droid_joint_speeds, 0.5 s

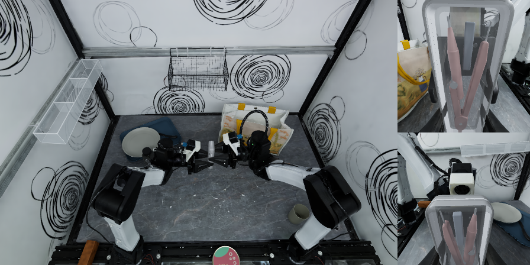R joints 24 97 50 43 -65 -1, 305 6 239, 0 100 -2, 100 0 -3, 44. L joints -22 101 44 53 68 3, 305 11 202, 0 -100 -1, -100 0 2, 43. Camera -129 60 892, 64 -1 -77, -2 -100 0

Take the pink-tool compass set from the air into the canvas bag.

[0.00, 0.00, 0.00, 0.00, 0.00, 0.00, 1.00, 0.02, -0.01, -0.02, 0.02, 0.02, -0.02, 0.15]
